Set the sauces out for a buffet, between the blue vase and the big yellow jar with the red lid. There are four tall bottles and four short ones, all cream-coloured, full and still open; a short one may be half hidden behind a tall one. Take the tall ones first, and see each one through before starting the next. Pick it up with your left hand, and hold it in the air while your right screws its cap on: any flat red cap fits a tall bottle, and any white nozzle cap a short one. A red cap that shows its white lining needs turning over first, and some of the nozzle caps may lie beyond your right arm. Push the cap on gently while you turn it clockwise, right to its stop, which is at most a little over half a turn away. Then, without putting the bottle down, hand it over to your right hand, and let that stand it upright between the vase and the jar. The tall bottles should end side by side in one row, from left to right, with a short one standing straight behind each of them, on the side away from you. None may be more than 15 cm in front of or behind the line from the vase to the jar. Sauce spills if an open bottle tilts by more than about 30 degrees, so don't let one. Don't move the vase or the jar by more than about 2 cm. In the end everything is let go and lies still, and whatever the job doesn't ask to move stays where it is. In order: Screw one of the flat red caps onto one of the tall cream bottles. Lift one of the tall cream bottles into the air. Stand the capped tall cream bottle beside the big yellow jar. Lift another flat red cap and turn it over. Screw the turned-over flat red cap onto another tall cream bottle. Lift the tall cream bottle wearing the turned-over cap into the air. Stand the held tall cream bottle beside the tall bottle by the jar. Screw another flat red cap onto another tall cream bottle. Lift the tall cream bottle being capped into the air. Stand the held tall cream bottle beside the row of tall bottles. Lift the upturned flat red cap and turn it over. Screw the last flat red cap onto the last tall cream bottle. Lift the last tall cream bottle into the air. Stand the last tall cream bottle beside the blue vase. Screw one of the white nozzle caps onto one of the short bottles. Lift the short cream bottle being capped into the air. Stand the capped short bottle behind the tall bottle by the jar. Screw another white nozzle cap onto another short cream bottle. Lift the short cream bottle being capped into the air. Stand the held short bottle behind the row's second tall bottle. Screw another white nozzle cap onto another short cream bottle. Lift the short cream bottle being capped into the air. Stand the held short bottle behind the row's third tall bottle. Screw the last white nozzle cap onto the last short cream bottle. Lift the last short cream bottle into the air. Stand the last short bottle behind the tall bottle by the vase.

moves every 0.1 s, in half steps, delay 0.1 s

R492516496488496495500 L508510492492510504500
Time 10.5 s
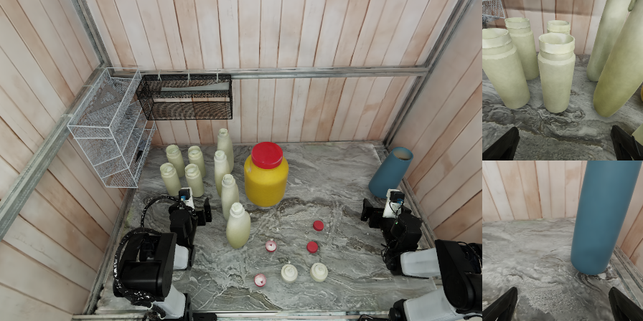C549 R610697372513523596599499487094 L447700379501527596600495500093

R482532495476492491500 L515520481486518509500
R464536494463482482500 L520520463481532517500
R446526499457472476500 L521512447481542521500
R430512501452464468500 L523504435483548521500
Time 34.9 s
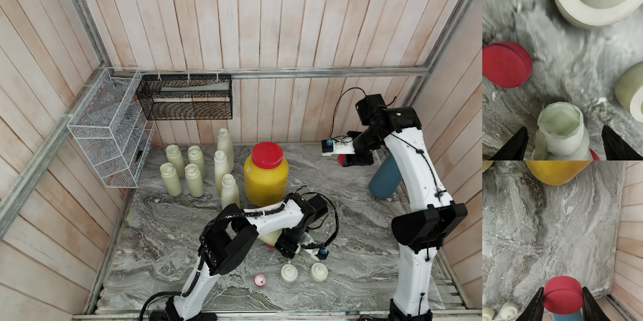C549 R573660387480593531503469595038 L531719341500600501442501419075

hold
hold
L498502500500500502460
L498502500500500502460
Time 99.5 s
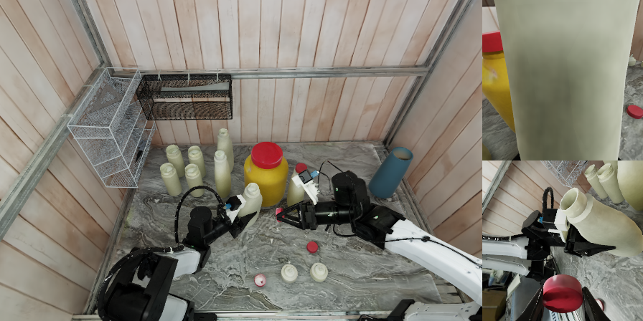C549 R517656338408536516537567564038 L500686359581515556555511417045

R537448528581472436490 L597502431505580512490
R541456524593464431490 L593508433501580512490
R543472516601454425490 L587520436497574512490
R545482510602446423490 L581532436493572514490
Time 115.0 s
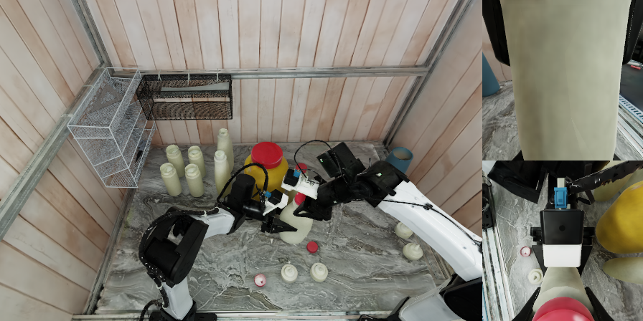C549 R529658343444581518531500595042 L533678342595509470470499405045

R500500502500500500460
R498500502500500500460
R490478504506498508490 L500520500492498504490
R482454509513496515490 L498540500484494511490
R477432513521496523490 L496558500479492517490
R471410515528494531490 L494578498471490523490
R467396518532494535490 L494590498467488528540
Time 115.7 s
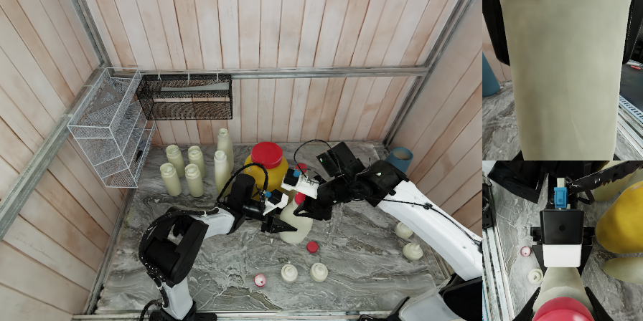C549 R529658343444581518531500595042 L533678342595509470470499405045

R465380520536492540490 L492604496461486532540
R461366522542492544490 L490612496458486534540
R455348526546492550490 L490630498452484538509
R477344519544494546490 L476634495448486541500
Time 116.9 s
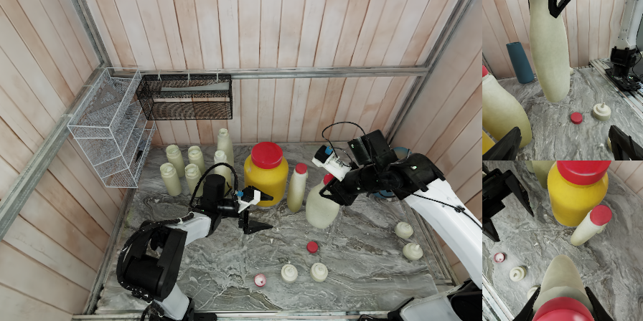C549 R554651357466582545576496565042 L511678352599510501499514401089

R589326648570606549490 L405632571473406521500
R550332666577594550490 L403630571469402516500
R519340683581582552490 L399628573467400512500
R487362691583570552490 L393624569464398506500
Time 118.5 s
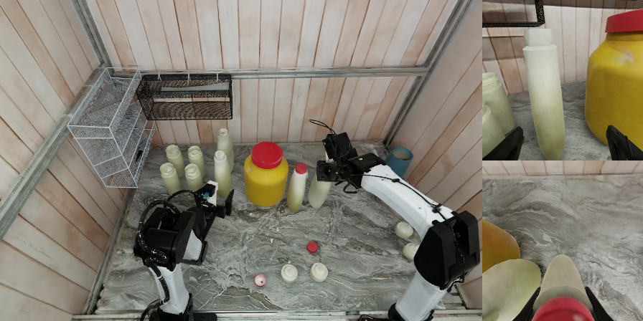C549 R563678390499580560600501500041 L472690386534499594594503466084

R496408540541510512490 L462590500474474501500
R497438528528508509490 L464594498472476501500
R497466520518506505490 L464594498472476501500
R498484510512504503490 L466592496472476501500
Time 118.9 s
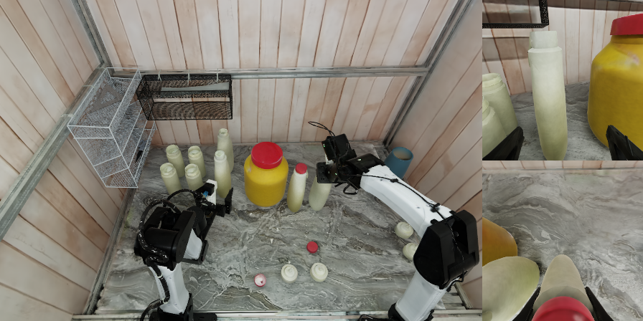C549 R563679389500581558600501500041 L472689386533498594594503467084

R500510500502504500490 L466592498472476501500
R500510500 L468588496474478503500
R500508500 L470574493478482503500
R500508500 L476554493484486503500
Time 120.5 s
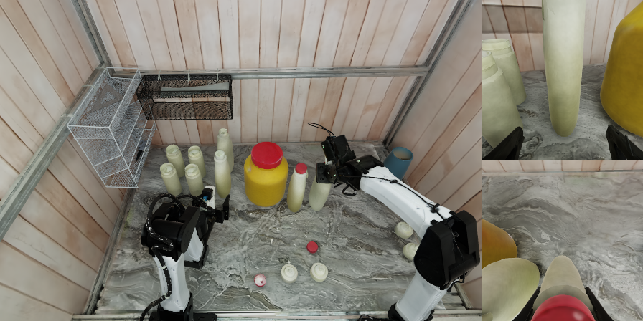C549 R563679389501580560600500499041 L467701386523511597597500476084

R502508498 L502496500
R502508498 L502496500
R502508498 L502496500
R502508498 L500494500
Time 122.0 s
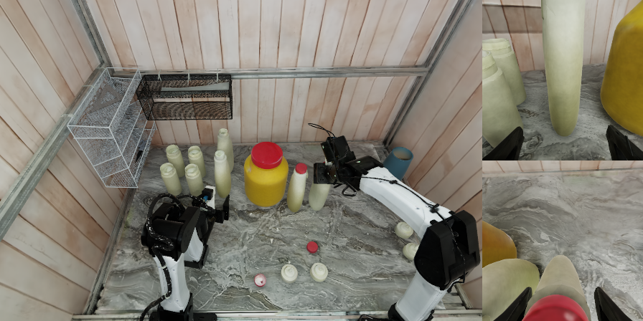C549 R563680389501580560600501497064 L467702386523511597597501476084

L500496502
R500494492 L500496502
R501488484496500498500 L500496502
R503466472496500496500 L500496500
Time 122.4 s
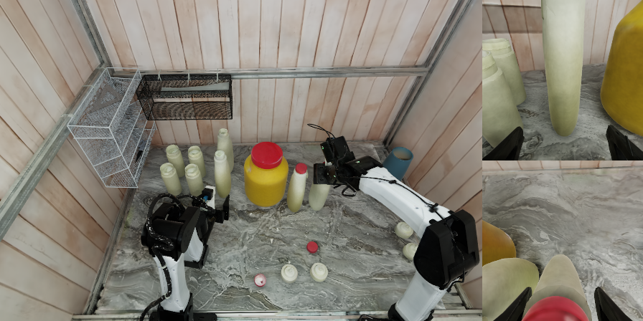C549 R563681389501581559600500497064 L467702386523511597597501476084

R506444462 L500496502
R500414454500494496500 L500496502
R498390448502490496500 L502496500
R492396418497460484500 L500496500
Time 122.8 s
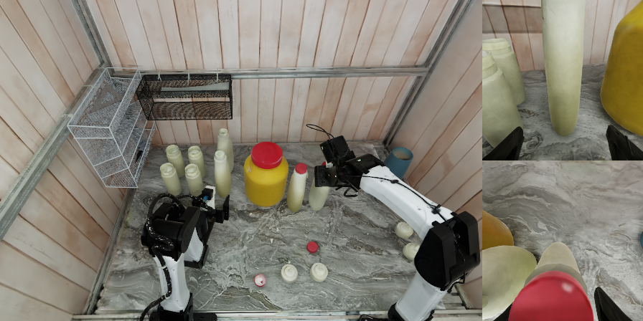C549 R563679384502584554600498498064 L467702386523511597597501476084

R489418390491434470500 L500496500
R478476371480406461500 L500496500
R468522367470392455500 L500496500
R464576378464384454496 L500496500
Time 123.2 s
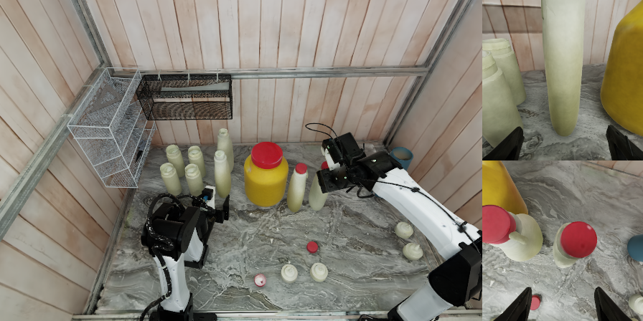C549 R560669369496587549593485534064 L467702386523511597597501476084

R461604390460380454500 L500496502
R463620402458378460494 L500496500
R462624412460378466500 L500494500
R466634422459386472500 L500496500
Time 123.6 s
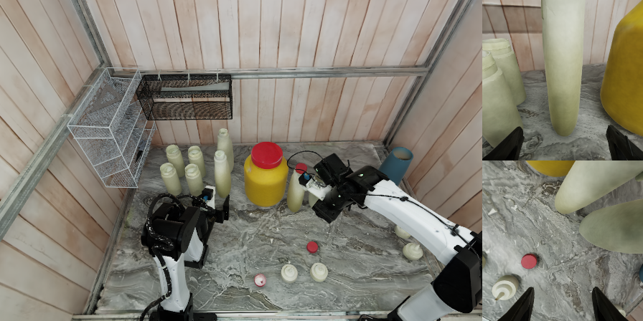C549 R554687354495597525556482581058 L468702386523511597597501476084

R469638429461396478500 L500496500
R476616449469420487500 L500496500
R480598461478442493500 L500494500
R489562475486464499500 L500494500
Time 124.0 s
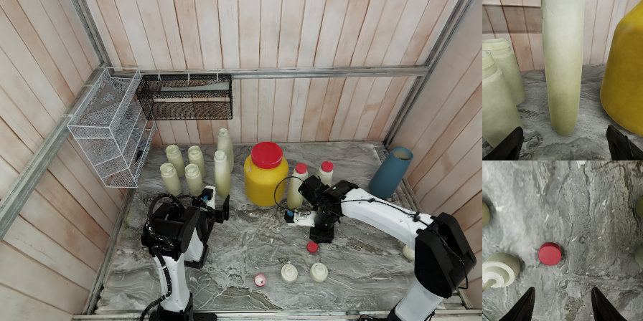C549 R552706345500600506520495598058 L468702386524511597597501476084

R493540478490478500500 L500496500
R495518484494486500500 L500496500
R497508484494490500500 L500496500
R497506482494492500500 L500496500
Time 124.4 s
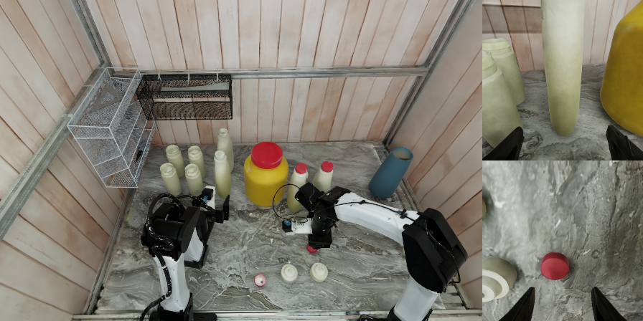C549 R551713344499600503511497599058 L468702386524511597597501476084

R499506480492492498500 L500496500
R501506480492492498500 L500494502
R501504480492494498500 L500496502
R501504482492494498500 L500496500
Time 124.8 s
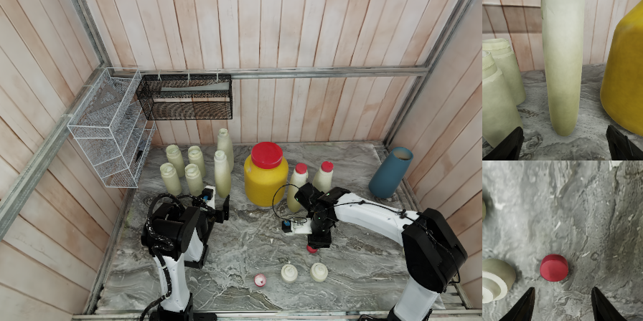C549 R550713344499600504509497600058 L468702386524511597597501476084

R503504486494496498500 L500496500
R503502488494498498500 L500496502
R506502492 L500494500
R504500496 L500496500
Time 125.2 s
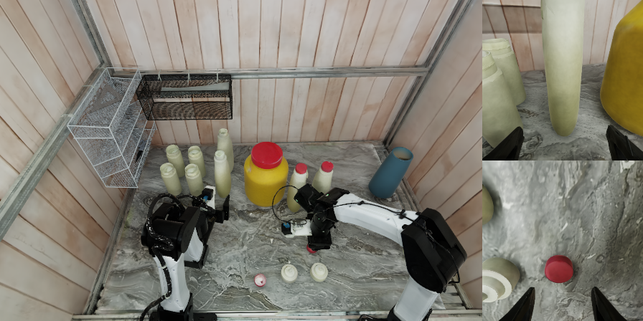C549 R550713343499600501507499600058 L468702386524511597597501476084

L500496500
L500496500
L500496500
L500496500
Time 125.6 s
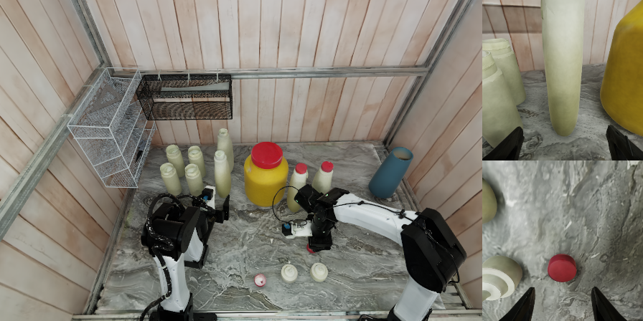C549 R551713342499600500507500600058 L468701386524511597597501476084

L500494502
L500496500
L500496502
L500494502
L500496502
L500496502
L500496502
L498496502
L500496502
L500496500
R496504504 L502496510
R494508506504500502500 L503496520
R494520506 L510498544504500498500
R494530506506500504500 L515506561
R500542500 L518512573502500498500
R502548496 L518514575
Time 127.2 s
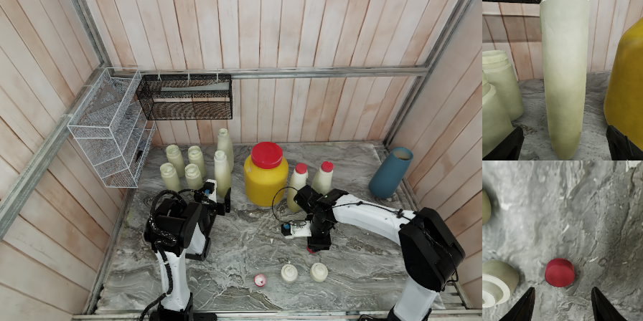C549 R550717342499600501507499600058 L469697396524503597597501476084

R500542500502500500500 L517524563496500500500
R498534502 L516528551492500500500
R498524502 L514538533488500501500
R500518500502500500500 L511542521484500501500
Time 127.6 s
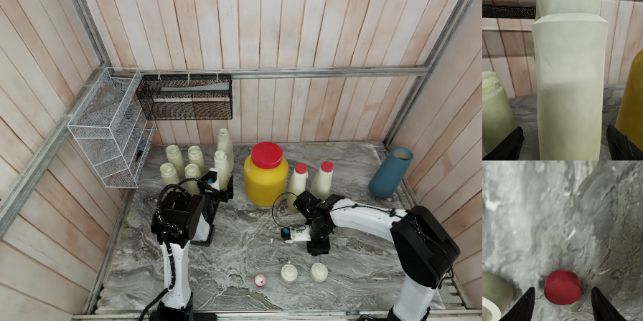C549 R551721342499600500507500600058 L471695405524496597597502476084

R500512500 L506544510482500503500
R500510500 L504544506482500503500
R500508498 L504546502480500503500
R500506498 L504548502480500503500
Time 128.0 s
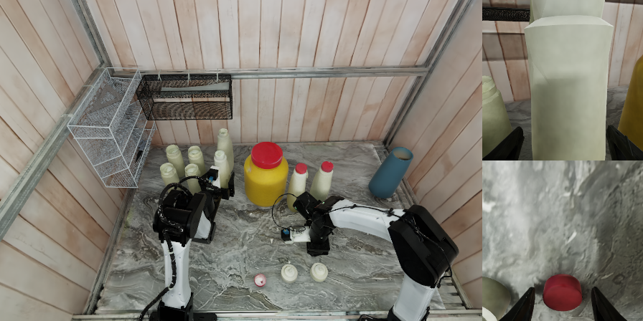C549 R551723342499600501507500600058 L472694407524494597597502476084

R502506498 L504548502480500503500
R502504498 L504548502480500503500
L504546502480500503500
L502544502480500503500
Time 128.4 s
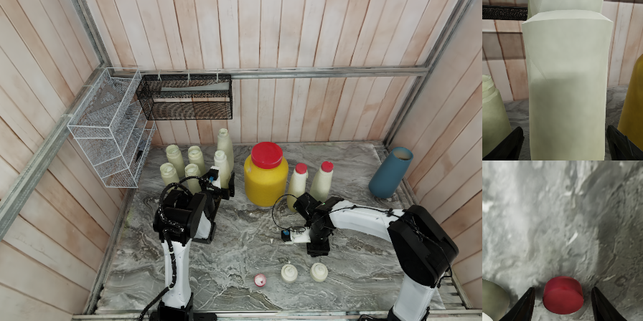C549 R551723342499600501507499600058 L472695407524495597597502476084

L500542502480500503500
L498542502480498503500
L498542502482498503500
L498536500484498503500
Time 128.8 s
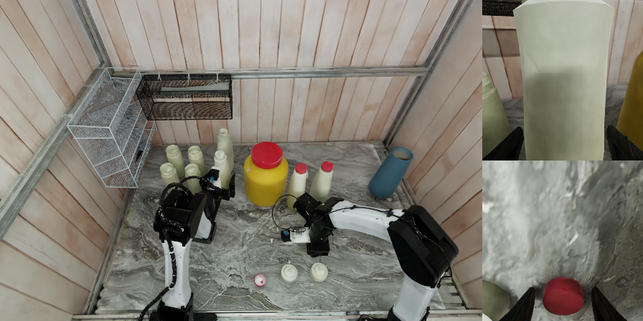C549 R551724342499600501507499600058 L473697407524498597597501476084

L498528500488500503500
L500520500492500500500
L500512500
L500506500
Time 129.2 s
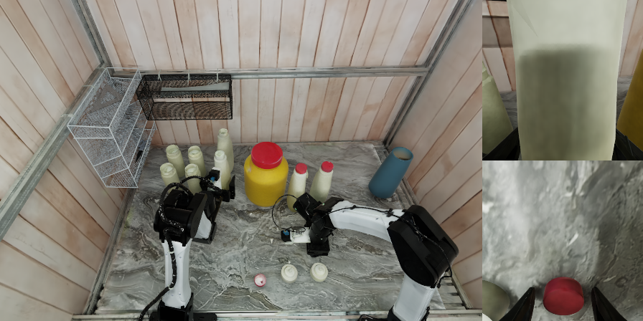C549 R551724342499600501507499600058 L473700407524503597597501476084

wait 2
L500496500
L500496500
L500496500
L500496500
L500496500
L500496500
L500496500
R500500500498500500460 L500496500502500500460
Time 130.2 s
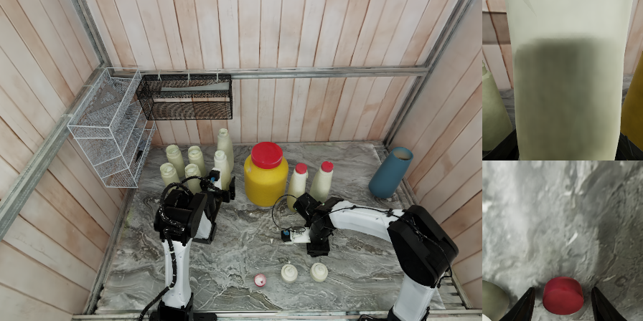C549 R551724342499600501507499600058 L473701407524504597597500476084

R500500500498500500460 L500496500500500500460
R500498500500500500461 L500496500502500500460
R500500498498500500464 L498496500502500500460
R500500500498500500464 L498496500502500500460
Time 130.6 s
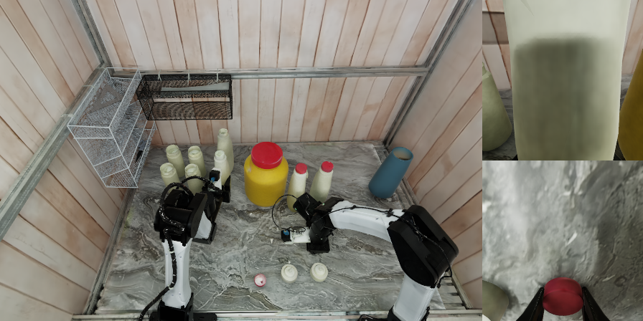C549 R551724342499600501507499600037 L473701407524504597597500476045

R500500500498500500464 L498496500500500500460
L498496500502500500460
L500496500502500500460
R504482494496500498490 L500448500518500497490
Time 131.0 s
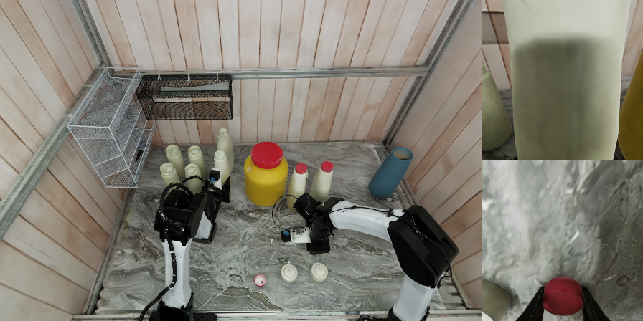C549 R551724341500600500507500600037 L473701407524504597597500476045

R509466486492500496490 L500402498534500494490
R507430488 L500366500540500492490
R504396496498500500490 L500330500546500490490
R496394504506500506490 L500314498548500490490
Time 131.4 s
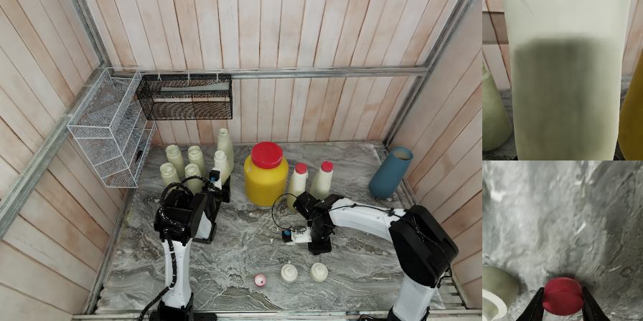C549 R552718340503600496507503600037 L473701407524505597597500476044

R492406508508500508490 L500300498554500489490
R498444500504500504490 L500302498557500487490
R500472498 L500302498561500487490
R500484496 L500302498563500487490
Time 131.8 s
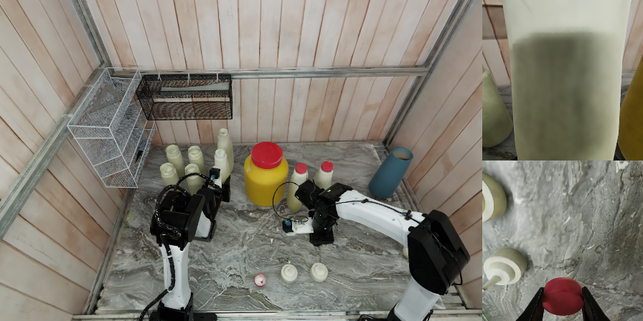C549 R551708342500600500507500600037 L473700407524509597597500476044

R498484500 L500302498563500487490
R496486502 L500302498563500487490
R496484504504500504490 L500302498563500487490
R494486504504500504490 L500304498565500487490
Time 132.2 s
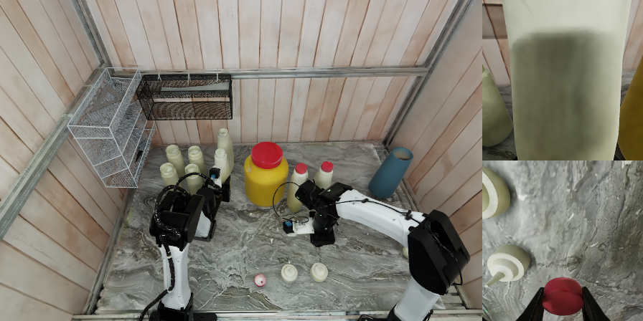C549 R551708341501600498507501600037 L473700406524510597597500476044

R496488502 L500306498565500487490
R496490502 L500310498567500487490
R498492500 L500322498565500487490
L500340498561500487490
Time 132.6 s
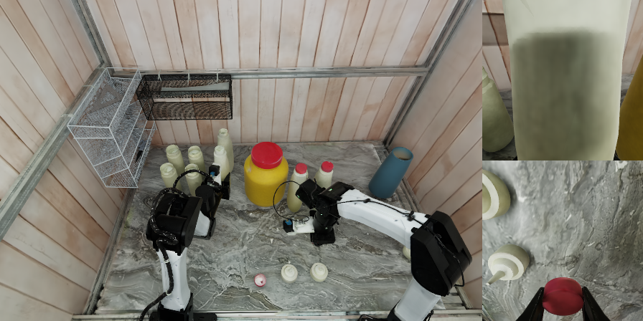C549 R551706342500600500507500600037 L473695407524508597597500476044

L498364494555500487490
L497386488550500490490
L497398486548500490490
L497400486548500490490
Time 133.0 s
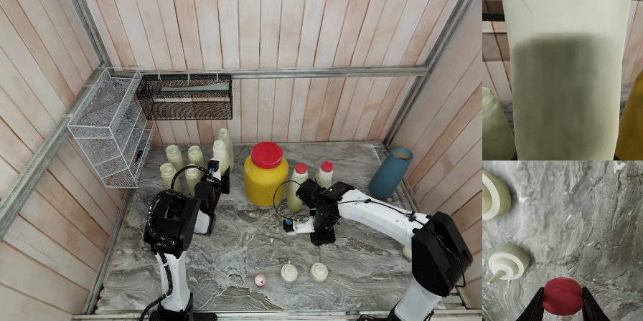C549 R551706342500600500507500600037 L473689408524502597597500476044

L497398486548500490490
R498492500500496502490 L501410476538508494490
R498484500500490502490 L504420464530516501490
R490462506502482506490 L505418428526530507490
R487446513504474508490 L507420394523544513490
R481428519508466510490 L513440361519554519490
R479422521510462510490 L527466345517562521490
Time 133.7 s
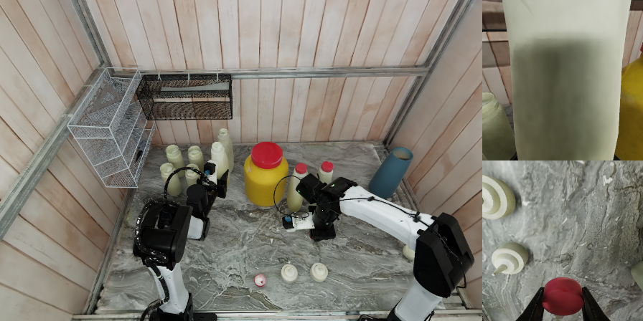C549 R549700344497600503500497600037 L472682399535501594594503465044

R481420519512460509490 L560504337509574524490
R479420519512458509490 L586538336501582524490
R479420519514456509490 L617560348493592524490
R479420519516456509490 L627570358487596523490
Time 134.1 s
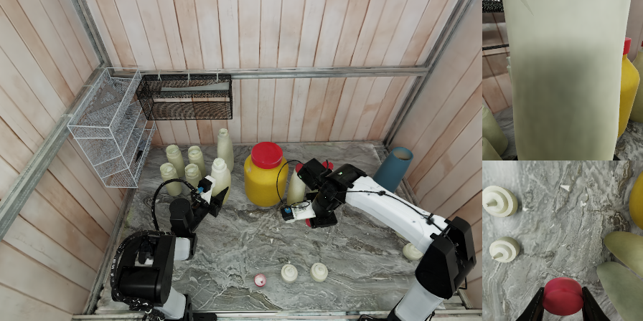C549 R544684349488599511481487597037 L478680375564503577576512436044

R479422519518456509490 L638568371485598521490
R479424519520456509490 L640566373483600519490
R477422521524456507490 L643556383485600517490
R477420521528456505490 L641542393489598513490
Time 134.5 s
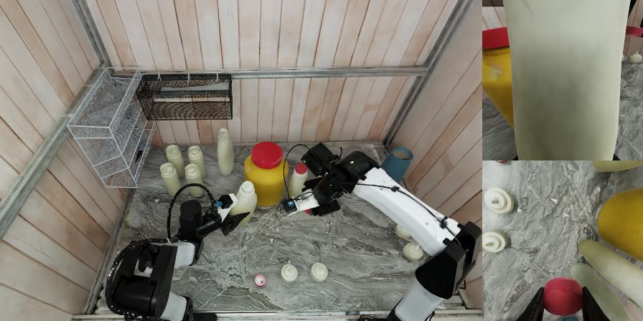C549 R541671352480596519466476591037 L496686360588514546544512411044

R477422515530454501490 L636534415493588512490
R476426509530450497490 L629542426491578514490
R482434497530444491490 L609548439489564515490
R487442489527440485490 L594552447489552515490
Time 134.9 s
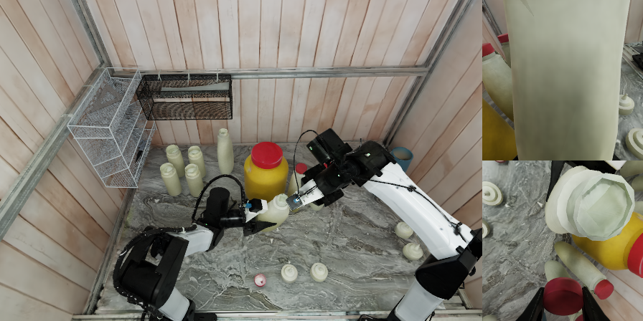C549 R537654353470591530446459573037 L522685350598520508504520402044

R495460476523438477490 L566548457489540513490
R500470468521434471490 L548542464488532509490
R506492466514438467490 L527538471488524507490
R510504465510442465490 L515538475488520505490
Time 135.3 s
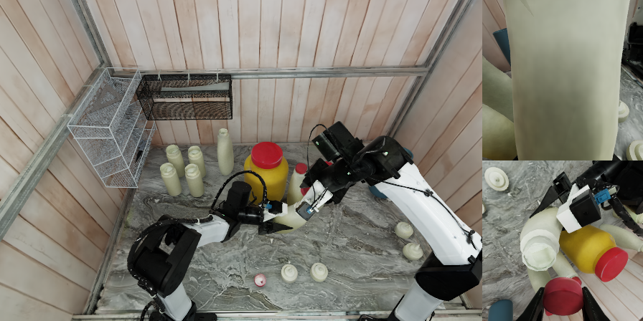C549 R536646348467589531427456551037 L530685348597523497492522403044

R515522473502456468490 L507540478486518505490
R515532479499468472490 L505540476484516505490
R512536493497482478490 L505540476482516505490
R508536502497490482490 L505538474482516503490
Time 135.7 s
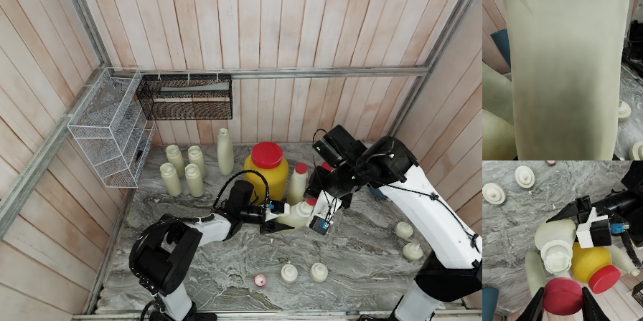C549 R537646341471592525413464534037 L531686348597524497491523403044

R506530506499494486490 L505536474484518503490
R504526510500496490490 L503532474484516503490
R503520512502498492490 L501518474488516501490
R503516512502498492490 L501500474492516496490
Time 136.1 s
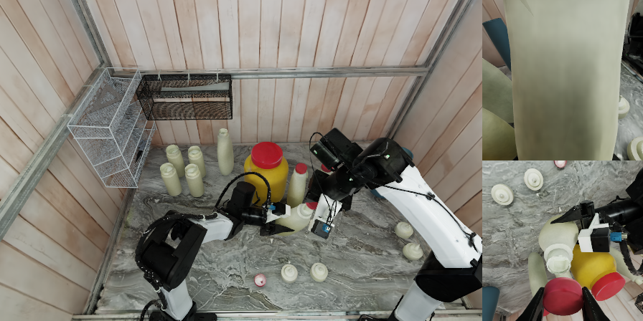C549 R538648340474594522411468532037 L531692348596528495489517402044

R503516512502500494490 L503490478496514492490
R503514512502500494490 L503486482498512492490
R501514512502500494490 L501492486498508494490
R499508512 L500494492500504496490
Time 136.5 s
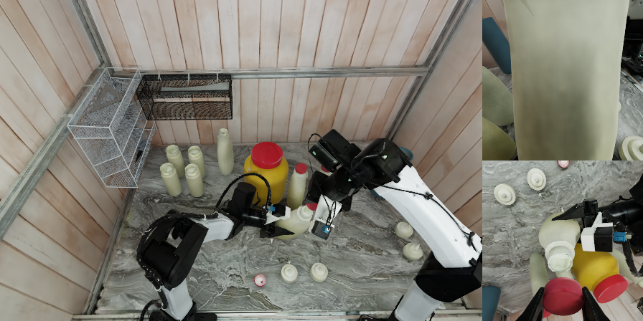C549 R538649340475594522410469531037 L532691346596526490485516402044

R496506510
R496506508
R496506506
R496506504 L498504500
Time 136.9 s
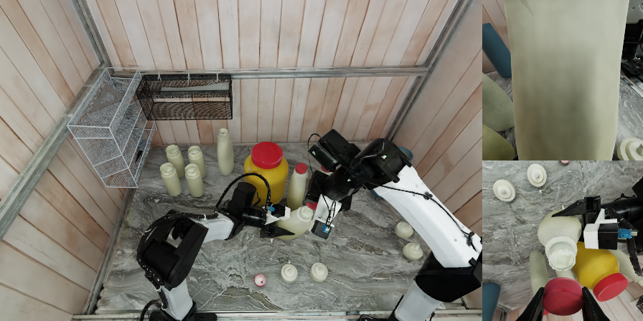C549 R539649341476594523410470531037 L532690345596524488484517403044

R498504504 L498506500
R498504502 L498506500
L498506500
L498506500
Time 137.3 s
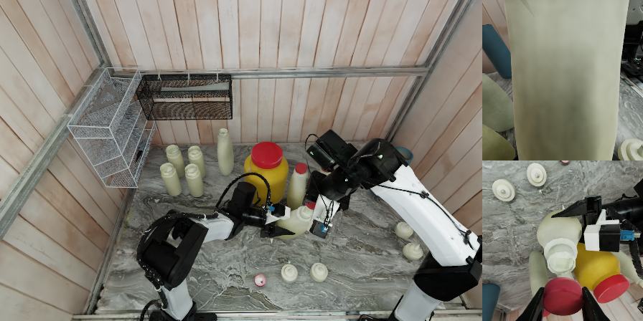C549 R538650342477595523410470531037 L532689345596524488484517403044

L498506500
R495502486500500498490 L498506500
R489508475500500496490 L498506500
R487518475498502494490 L498506500
R487520479498504494490 L498506500
R494520494498506496490 L498506500
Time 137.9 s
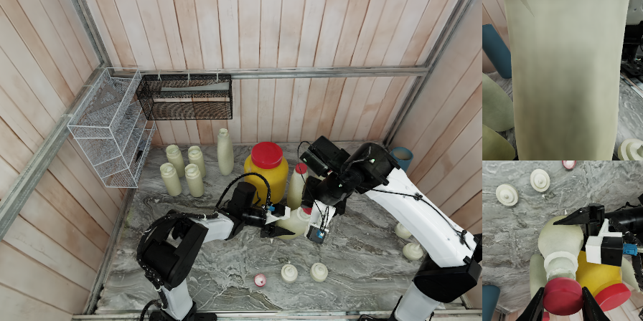C549 R536654339480596520408475530037 L532689345596524488484517403044

R494524500498506496490 L498506500
R494526504 L498506500
R494528504 L498506500
R492526506 L498504500
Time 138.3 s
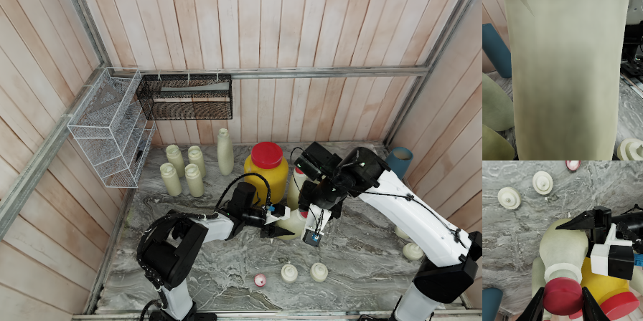C549 R535657339483597519408477531037 L532690345596525488484516403044

R492522506
R490516504 L504486504
R488516505 L504480504506504496490
R488522505 L506480502506504494490
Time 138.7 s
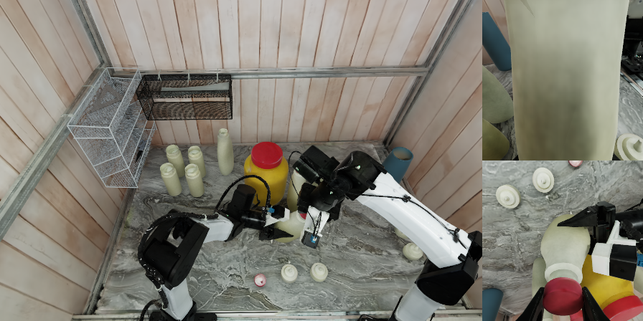C549 R536660340484596521408478532037 L531693345596527489485513402044

R488520503489546513490 L506478502506504494490
R488518503481590521490 L508476502508504494490
R488516503471626529490 L508476502508504494490
R488516501468646534490 L508476502508504494490
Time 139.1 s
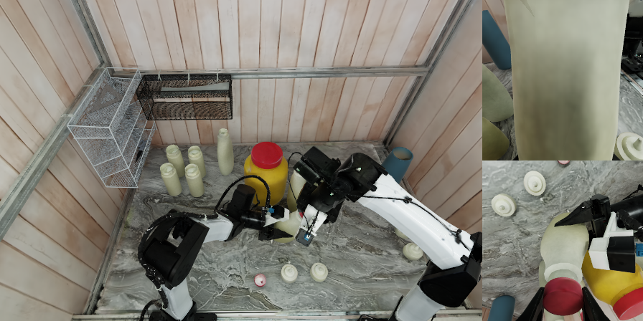C549 R535661340483596522418474552037 L531693345596528489485512402044

R490516500466656536490 L508476502508504494490
R490516500466660538490 L506478502508504494490
R490516500464662538490 L506478502506504494490
R490516500464664538490 L506480502506504494490
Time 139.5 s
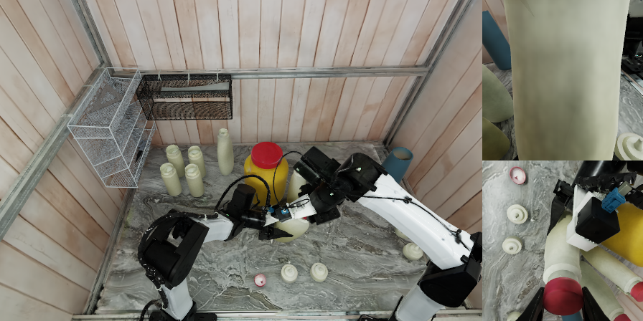C549 R536661340483596522487476596037 L531693345595528489485513402044

R490514498464664540490 L506480502506504494490
R490516498462664540490 L504482500506504494490
R488516499462664540490 L502488498504502496490
R488514499462664540490 L500492496
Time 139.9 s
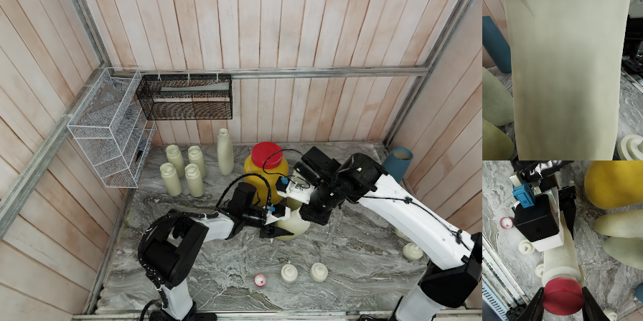C549 R536660340482596522562493578037 L532692346596527489484515402044

R490512496462664540490 L500492496
R490510498462666538490 L500492498
R492510498462666538490 L500492498
R494506500462668538490 L500494500
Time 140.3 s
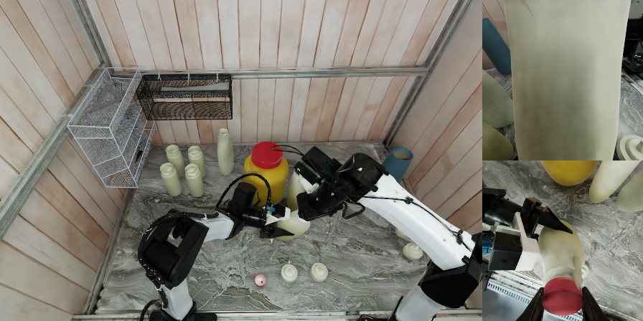C549 R535660340481596521598516514037 L532691345596526488483516403044

R494504500464668536490 L500496502
R494504502464670536490 L498496504
R492508504464670536490 L498496504
R500500500500500500490 L497498522508488500490
